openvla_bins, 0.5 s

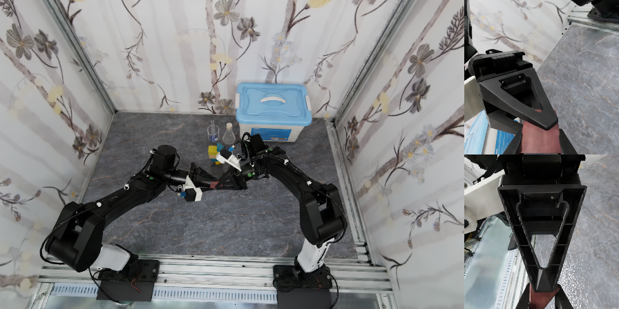R -44 106 845, -90 43 10, -7 -38 92, 19. L -66 100 841, 96 20 19, -25 90 35, 29. Camera 974, 2 -54 -84

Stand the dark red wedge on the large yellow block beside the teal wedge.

128 128 128 128 129 128 136 128 128 128 128 128 128 49
